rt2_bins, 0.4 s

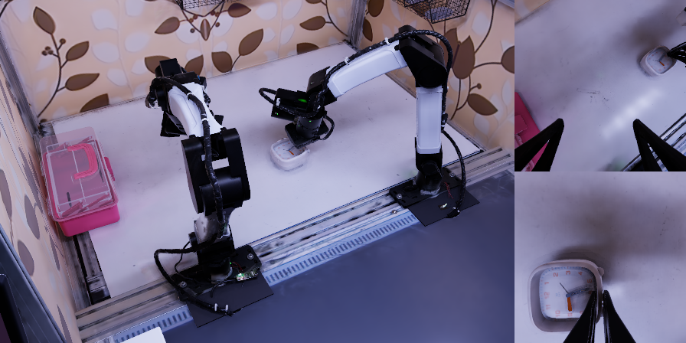R 263 -73 55, 41 -15 -90, -1 -99 16, 6. L 270 227 187, 40 -33 -86, -62 -79 1, 92. Camera -621 516 950, 64 -33 -69, -45 -89 0

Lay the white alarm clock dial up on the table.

0 128 128 128 128 128 128 255 128 128 128 128 128 127 0
